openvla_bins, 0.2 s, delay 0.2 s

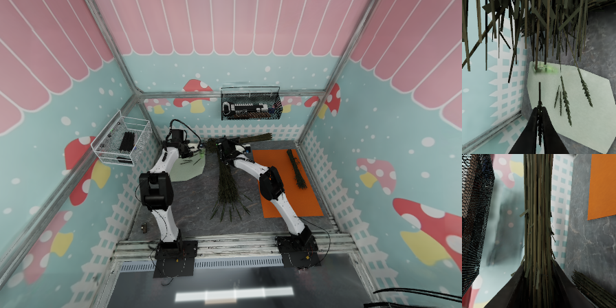R 51 -84 973, 48 -53 70, 12 83 55, 38. L -257 -28 955, 13 1 99, 20 98 -3, 6. Camera 884, 2 -65 -76

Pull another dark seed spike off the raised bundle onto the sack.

130 127 129 128 128 129 0 120 138 133 130 132 114 0
